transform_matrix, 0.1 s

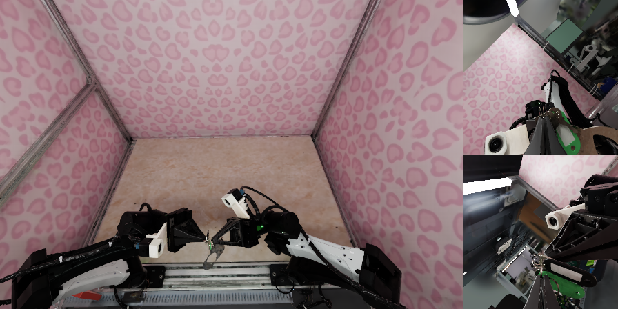R 30 -24 367, -39 84 37, 38 52 -77, 1. L 33 18 375, -40 -84 37, -70 2 -71, 2. Camera -118 -65 885, 64 0 -77, -1 -100 -1
right matrix: 0.840 0.377 -0.391 0.030 0.159 0.518 0.841 -0.024 0.519 -0.768 0.375 0.367; gripper: 0.001
left matrix: -0.591 -0.701 -0.399 0.033 0.541 0.023 -0.841 0.018 0.598 -0.713 0.365 0.375; gripper: 0.002

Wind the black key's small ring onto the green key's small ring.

right matrix: 0.851 0.362 -0.382 0.032 0.161 0.511 0.844 -0.022 0.500 -0.780 0.377 0.366; gripper: 0.000
left matrix: -0.591 -0.709 -0.384 0.035 0.542 0.004 -0.840 0.018 0.598 -0.705 0.382 0.377; gripper: 0.000
